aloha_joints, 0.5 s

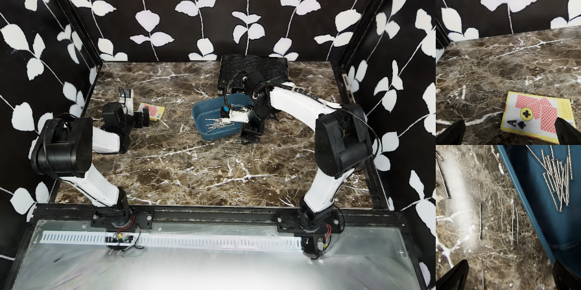R joints 29 98 74 -56 -12 -53, 290 -106 96, 5 27 -96, 99 -15 1, 85. L joints 4 92 25 45 1 9, 403 324 80, 92 4 -40, -1 -99 -12, 95. Camera -193 -35 842, 50 3 -87, 3 -100 -2
[0.068, 1.606, 0.438, 0.777, 0.018, 0.156, 1.00, 0.500, 1.712, 1.286, -0.981, -0.208, -0.922, 0.90]

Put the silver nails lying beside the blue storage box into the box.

[0.068, 1.606, 0.438, 0.777, 0.018, 0.156, 1.00, 0.491, 1.672, 0.904, -0.528, -0.321, -0.795, 0.91]
